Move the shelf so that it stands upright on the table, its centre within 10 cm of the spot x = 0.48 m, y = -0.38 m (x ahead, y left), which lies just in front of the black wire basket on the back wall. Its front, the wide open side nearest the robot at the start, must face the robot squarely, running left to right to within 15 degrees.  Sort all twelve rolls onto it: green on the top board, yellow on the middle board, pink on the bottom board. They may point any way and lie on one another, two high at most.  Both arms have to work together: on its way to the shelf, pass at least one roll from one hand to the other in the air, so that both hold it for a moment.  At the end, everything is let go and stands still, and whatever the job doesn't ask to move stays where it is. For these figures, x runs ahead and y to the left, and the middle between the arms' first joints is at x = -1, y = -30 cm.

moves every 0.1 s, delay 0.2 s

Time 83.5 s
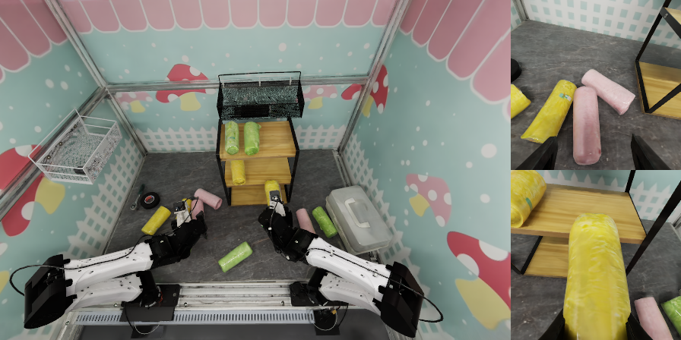C550 R519674351496546589599491509041 L435692348485544588597489522068

R507449512513503510490 L492517494500497495500
R504449511513502510490 L494514495500497495500
R504448511513503510490 L494513495500497496500
R505449511514503510490 L494512495500498497500
R504450510514503510490 L495511496500498497500
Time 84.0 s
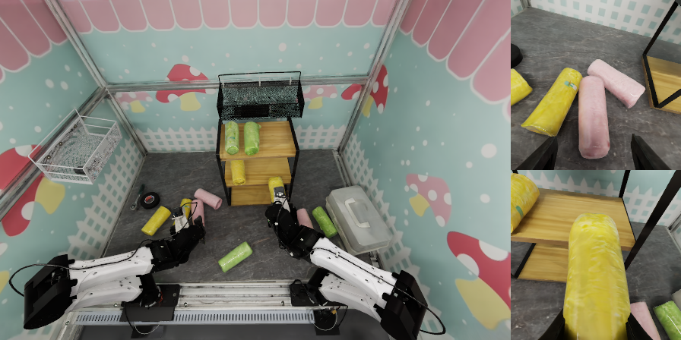C550 R523671354497546589599490508041 L433699346485546588596485524068

R504451509513503510490 L496511496
R503451509513503510490 L496510496
R503450509514503510490 L496510496499498499500
R503451508514503510490 L496510496
R502453507514503510490 L497507497
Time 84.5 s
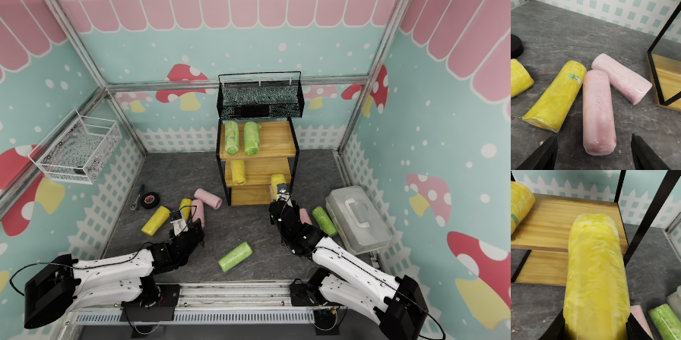C550 R525668355498545589599490507041 L431703345485546587595483526068

R501453507514503510490 L498505497
R500454507514503510490 L498503497
R500455507513503510490 L498503497
R500455507513503510490 L498503497
R500455507514503511490 L497503498
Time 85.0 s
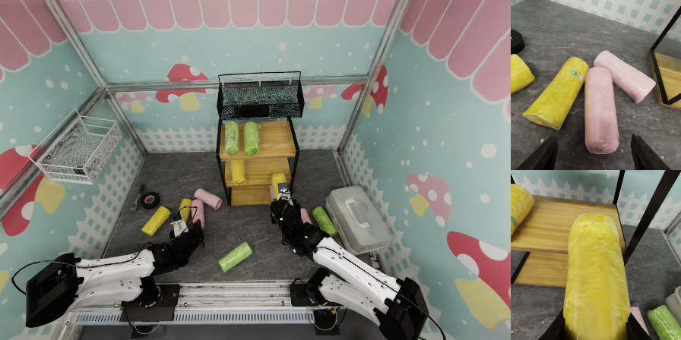C550 R525668355498545589599490508041 L431704345484547587595482527068

R501460506512503510490 L497502498
R501472505510503507490 L498502498
R501484504506503504490
R501493503503502502490
R500497502 L498500499
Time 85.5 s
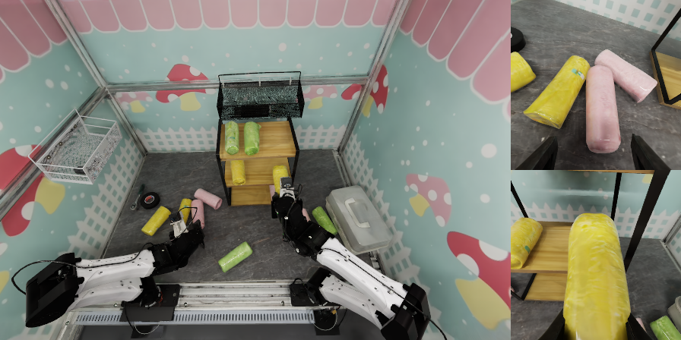C550 R525658356496536593600497506042 L431704344484547587594482527068

L498500500
L498500500
hold
hold
hold
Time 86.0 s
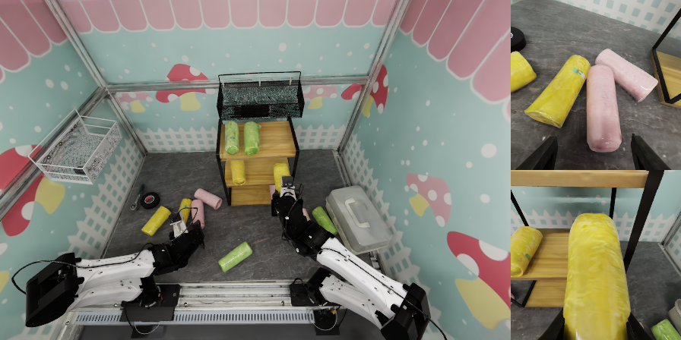C550 R525656357497534594600498504042 L430704344484547587595482527068

hold
hold
R500507513 L506501500499501504511
R499512527 L511502500498501508511
R497516538 L517501500497502511507
R492512527501496501490 L515495503500501506500
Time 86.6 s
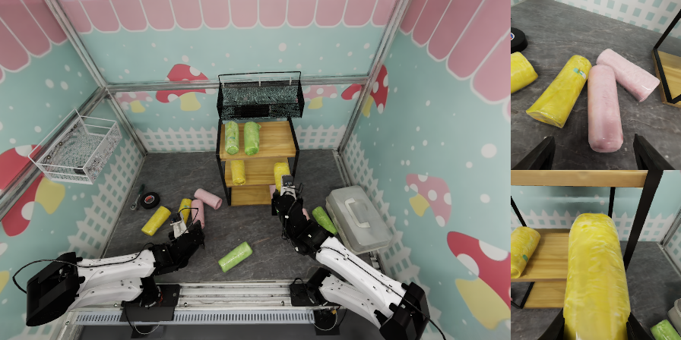C550 R526657359499534594600498502042 L430705344482547586595486527076

R490508527502494502490 L510505510501500505500
R490507530503494502490 L504520516500499506500
R491512533502495501490 L505526518500500506500
R490514534502495501490 L505524520501501504500
R488507535503494502490 L507521520502502500500
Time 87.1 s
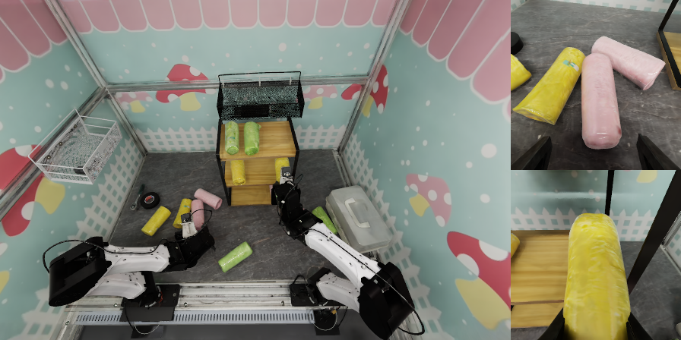C550 R527665374502537593600496499042 L433713346475549584596503526080

R489501530504495503490 L509514518503502498500
R489497525504495503490 L509510515503502496500
R490494513504495502490 L510502511503503495500
R492495506503496502490 L509500508502502495500
R493497502502496501490 L507499505501502496500
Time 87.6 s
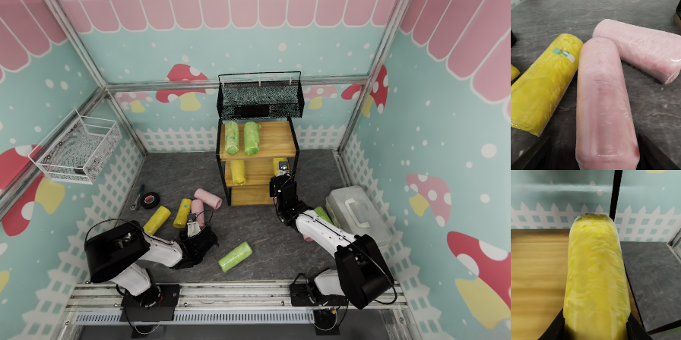C550 R526669384500536593600497501042 L432720350473546584596507527080

R494498501501496501490 L506501503500502497500
R495500501501496500518 L505501503499502497460
R495500500501497500518 L504502502499502498460
R496501500501498500516 L503502502499501498460
R497504499 L503502501499501499460
